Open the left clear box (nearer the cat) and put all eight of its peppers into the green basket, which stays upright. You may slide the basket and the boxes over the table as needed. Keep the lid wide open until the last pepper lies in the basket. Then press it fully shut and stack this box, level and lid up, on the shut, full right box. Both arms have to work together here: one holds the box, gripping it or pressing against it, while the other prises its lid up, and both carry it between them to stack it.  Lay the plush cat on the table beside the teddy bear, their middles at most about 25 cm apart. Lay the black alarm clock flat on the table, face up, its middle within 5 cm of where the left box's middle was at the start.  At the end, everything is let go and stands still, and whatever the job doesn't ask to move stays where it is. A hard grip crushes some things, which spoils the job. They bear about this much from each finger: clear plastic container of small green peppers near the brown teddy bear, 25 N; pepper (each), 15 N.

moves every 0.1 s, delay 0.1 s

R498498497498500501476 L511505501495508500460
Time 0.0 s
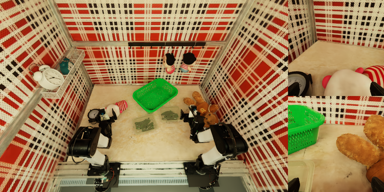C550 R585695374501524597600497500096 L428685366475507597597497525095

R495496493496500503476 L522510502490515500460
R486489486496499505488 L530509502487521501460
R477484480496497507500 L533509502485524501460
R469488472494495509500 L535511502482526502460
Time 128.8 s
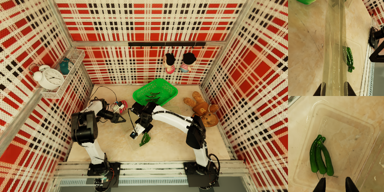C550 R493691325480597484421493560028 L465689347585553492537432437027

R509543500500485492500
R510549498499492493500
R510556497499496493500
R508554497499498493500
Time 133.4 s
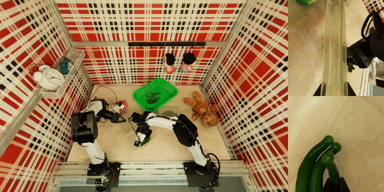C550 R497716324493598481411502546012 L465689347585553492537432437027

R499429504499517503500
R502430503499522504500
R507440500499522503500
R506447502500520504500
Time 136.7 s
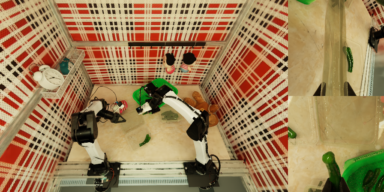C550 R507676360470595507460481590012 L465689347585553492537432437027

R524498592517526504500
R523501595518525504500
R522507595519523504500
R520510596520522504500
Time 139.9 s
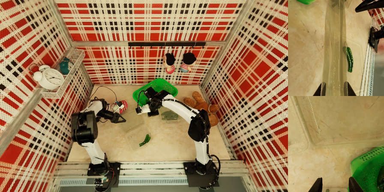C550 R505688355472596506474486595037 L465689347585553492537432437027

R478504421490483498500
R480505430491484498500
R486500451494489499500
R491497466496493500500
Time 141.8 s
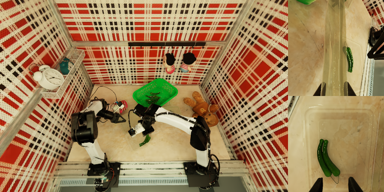C550 R496691323478597486448501585035 L465689347585553492537432437027

R516514507511460482495
R515522504509460481495
R516527501507463480500
R514530501504474484500
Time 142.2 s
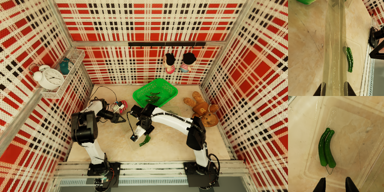C550 R498692323492599490422500563029 L465689347585553492537432437027

R510531504503484489500
R508534506502491493500
R507539506501495494500
R505539506501497495500
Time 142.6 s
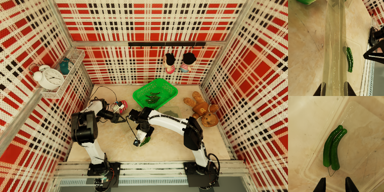C550 R501698322501600492414505550028 L465689347585553492537432437027

R502538507502497496500
R502537507502498496500
R503538506501498495500
R503535505501498495500
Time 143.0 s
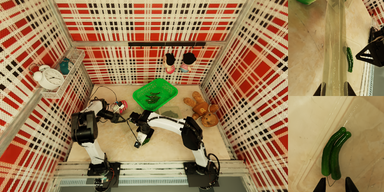C550 R501704322502600492413505549028 L465689347585553492537432437027

R504533505501498495500
R505532505501498495500
R505532504501498495500
R506531504501498495500
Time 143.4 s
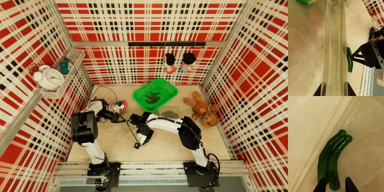C550 R501710322502600492413505549028 L465689347585553492537432437027

R507530503500498495500
R506526503500498495500
R506522503500498495500
R506519503500498495495
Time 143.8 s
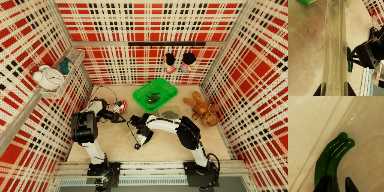C550 R501713322502600493413505549028 L465689347585553492537432437027

R507518502500498495495
R508518502500498494495
R508518502500498494495
R507516502500499495495
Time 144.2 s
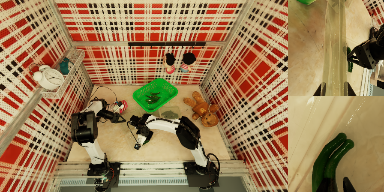C550 R501715322502600493413505549022 L465689347585553492537432437027

R505513502500499496495
R504512502500499497495
R503511503501500498495
R501508503501500499495
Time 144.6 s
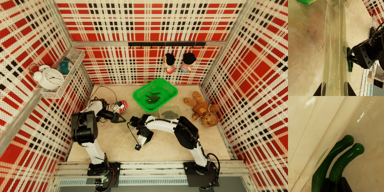C550 R502717322505600492412509548016 L465689347585553492537432437027

R502504501500500499495
R503503501500500498495
R505501500
R506488498499501498508
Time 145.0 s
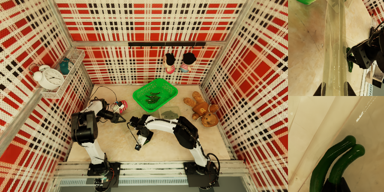C550 R502717322505600492412508547013 L465689347585553492537432437027

R506476497498502497500
R502454497497506500500
R497433498496510503500
R494428502496517508500
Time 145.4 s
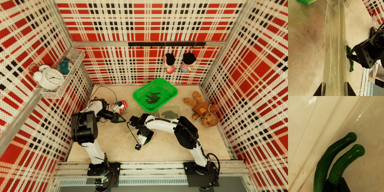C550 R502713323507599492413510548013 L465689347585553492537432437027

R496430501495523510500
R503440501494523510500
R503446501496521510500
R500456498497514509500
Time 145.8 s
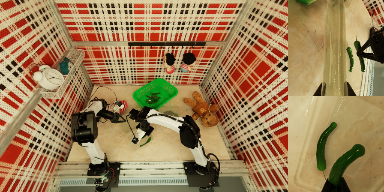C550 R501701325501599489422508562013 L465689347585553492537432437027

R498463496498509508500
R497468495499506508500
R497470496499504507500
R497470497500504507500
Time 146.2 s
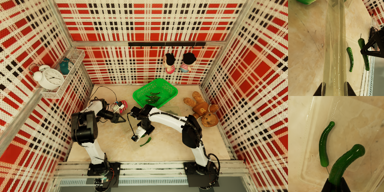C550 R501698325499599487426508567013 L465689347585553492537432437027

R497471497500503507500
R497473498500503507500
R498481499500502505500
R499492500
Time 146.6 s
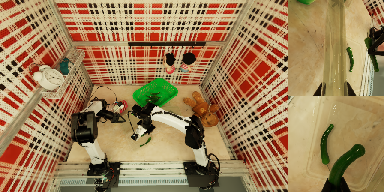C550 R500691324493599487428504569013 L465689347585553492537432437027

hold
R500505500
R500505501
R500505501
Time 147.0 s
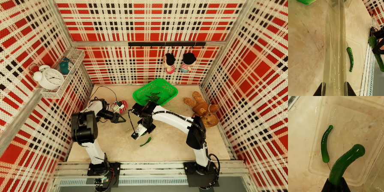C550 R500689324491599487428503570013 L465689347585553492537432437027

R500505501
R500505501
R500505501
R500505501
R500504501
R500504501
R502501507501502500500
R504498513502504501500
R510489531505510504500
R514481545507515506500
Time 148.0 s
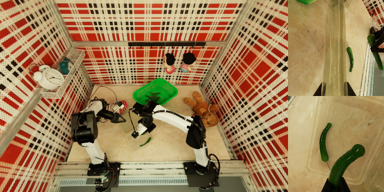C550 R501690327491599487430503572013 L465689347585553492537432437027

R520471563511520509500
R522462575514524511500
R524458583518525513500
R525458586519525513500
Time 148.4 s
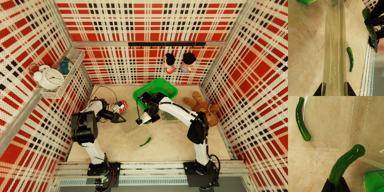C550 R509685346483598497448494585013 L465689347585553492537432437027

R526465587520524511500
R525470588521523510500
R524483590520522509500
R525494591519522507500
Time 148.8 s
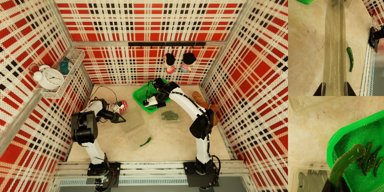C550 R519676373474594520474473593013 L465689347585553492537432437027

R525501593520521507500
R526501595522521507500
R524503595523519507500
R523505596524518506500
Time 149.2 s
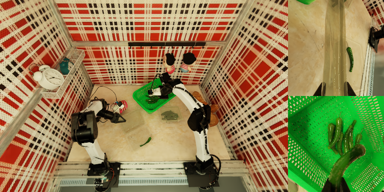C550 R529680400475589538496460592013 L465689347585553492537432437027

R517515587522514505500
R513524576520512505500
R505534558516508504500
R499538547513506503500
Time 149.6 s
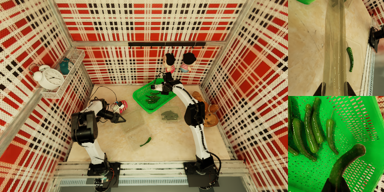C550 R537692423479582553510448585013 L465689347585553492537432437027

R494541536511504502500
R493546529508503501500
R495537522507502501500
R496525518506502501500
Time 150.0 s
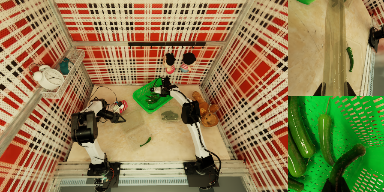C550 R536709431479580556512445583013 L465689347585553492537432437027

R496507514507502501525
R496494513507502501525
R497494509505502501514
R499499503
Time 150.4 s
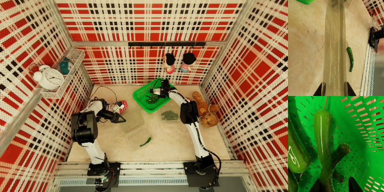C550 R536714434479578559513442580037 L465689347585553492537432437027

R499494501
R499488498501501500500
R501471493
R502454488500501500500
R500429477499500501500
R497404472
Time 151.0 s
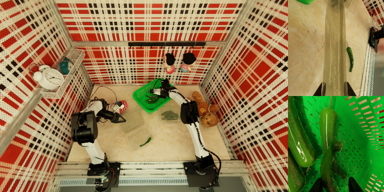C550 R537713431480581556512445583037 L465689347585553492537432437027

R487400457501497504500
R478409442499495505500
R466437424493492504500
R459464414488489503500
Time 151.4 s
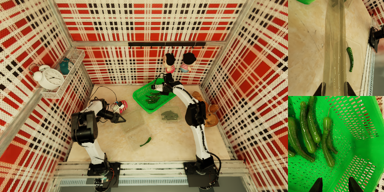C550 R536689419478582553511448585037 L465689347585553492537432437027

R458483411485488502500
R462489411485488502500
R465488413486487501500
R466483414488487502500
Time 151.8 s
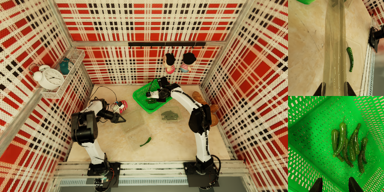C550 R524687391473590534499464593037 L465689347585553492537432437027

R465484415489485502500
R465488414488485501500
R466493414488483500500
R467498414487483499500
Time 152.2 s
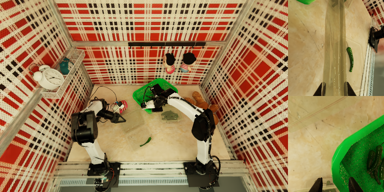C550 R512686365470594516483478596037 L465689347585553492537432437027

R469501414487482498500
R470502415488482497500
R474501425490483497500
R479501434491485498500
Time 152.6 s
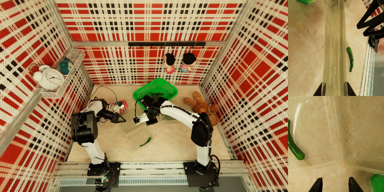C550 R501691339474596496462493592037 L465689347585553492537432437027

R486499453493490499500
R492501467495494498500
R497500481497497499500
R499500488
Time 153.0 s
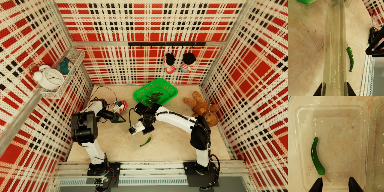C550 R496691326476596488452499588037 L465689347585553492537432437027

R499499491
R500499492
R500499492
R499499492
R499499493
R500498495
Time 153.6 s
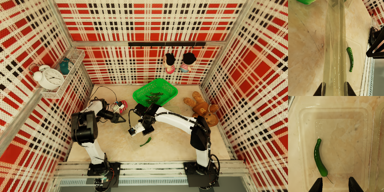C550 R496691324477596487451500587037 L465689347585553492537432437027

R500498498
hold
R500497500
R500498501
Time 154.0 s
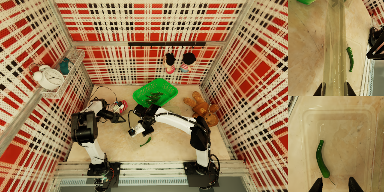C550 R496692323477596486451501587037 L465689347585553492537432437027

R500498501
R500498500
R500498500
R500498501
R499497501
R499497501
R507501501500495495495
R515506501499489488495
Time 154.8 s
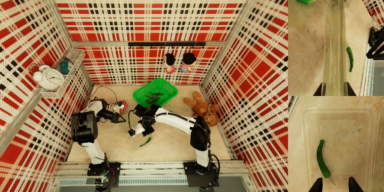C550 R496692323478596486451502587036 L465689347585553492537432437027

R522513502496484480495
R526523505494481473495
R528536503492481469495
R530539501491482469495
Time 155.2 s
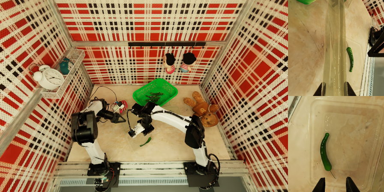C550 R498693324492598481441510580029 L465689347585553492537432437027

R527534498493486476500
R522528496495490483500
R518526495497493488500
R515529494498495491500
